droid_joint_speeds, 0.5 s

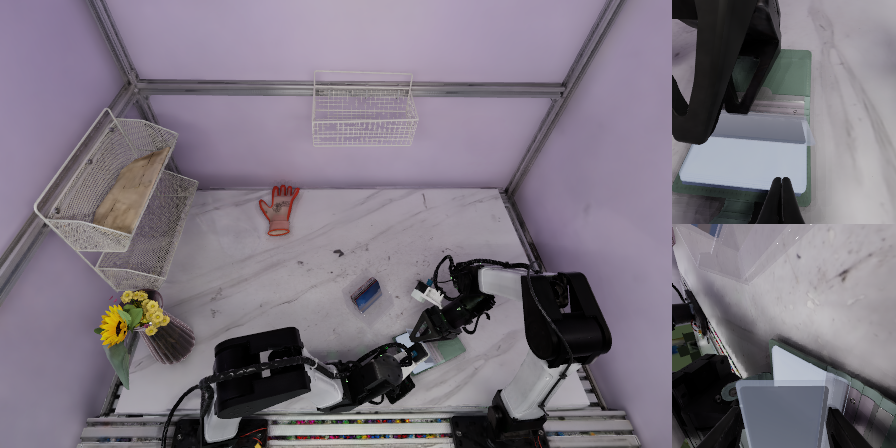R joints 5 103 51 -55 -48 -23, 205 -157 38, -27 72 -64, 22 -60 -77, 55. L joints -76 111 41 35 -12 -6, 139 -124 22, 39 -73 -56, -89 -46 -2, 0. Camera -114 67 889, 63 -2 -78, -1 -100 1

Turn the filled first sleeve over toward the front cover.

[0.00, 0.00, 0.00, 0.00, 0.01, 0.01, 0.45, -0.01, -0.14, -0.12, 0.14, -0.01, 0.01, 1.00]
